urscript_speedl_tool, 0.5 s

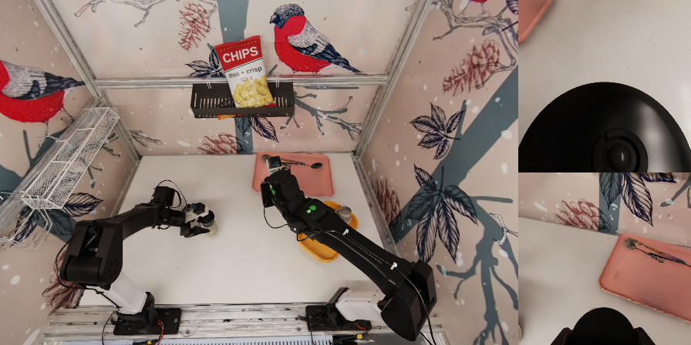R 32 607 467, -26 48 84, 96 2 28, 40. L -210 806 432, 79 59 17, 13 10 -99, 60. Camera 883, -1 76 65, 100 1 0

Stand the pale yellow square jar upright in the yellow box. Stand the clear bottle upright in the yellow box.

speedl(in_tool([-0.037, 0.076, -0.087, -0.07, -0.01, 0.03]), a=5) # right
rq_move(181) # right
speedl(in_tool([0.000, 0.000, 0.000, 0.00, 0.00, 0.00]), a=5) # left
rq_move(127) # left
